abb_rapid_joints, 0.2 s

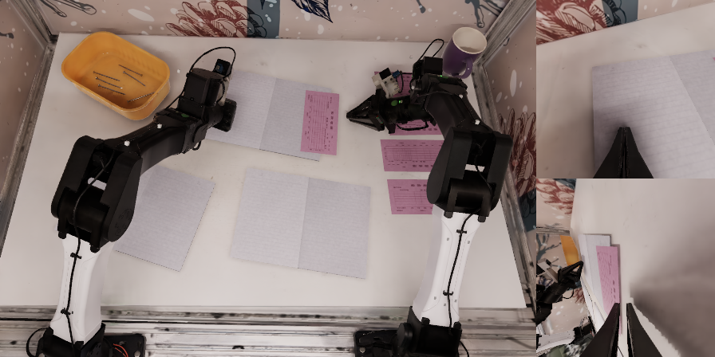R joints -7 145 116 -52 -51 8, 519 -247 22, 21 77 -61, -10 -60 -79, 7. L joints -23 135 93 -1 0 0, 553 63 18, 66 -28 -69, -39 -92 0, 0. Camera -1 -3 854, 39 -4 -92, -2 -100 3
T_ROB_R: MoveAbsJ [-7.5,145.3,116.2,-52.1,-51.2,7.5], vmax, fine, tool0;
T_ROB_R: g_MoveTo 7.0;
T_ROB_L: MoveAbsJ [-23.0,135.2,93.2,-0.7,-0.1,-0.5], vmax, fine, tool0;
T_ROB_L: g_MoveTo 0.0;

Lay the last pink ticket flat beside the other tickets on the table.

T_ROB_R: MoveAbsJ [-6.8,146.5,115.3,-53.3,-54.1,7.8], vmax, fine, tool0;
T_ROB_R: g_MoveTo 6.7;
T_ROB_L: MoveAbsJ [-23.0,135.5,93.0,-1.8,0.0,-0.5], vmax, fine, tool0;
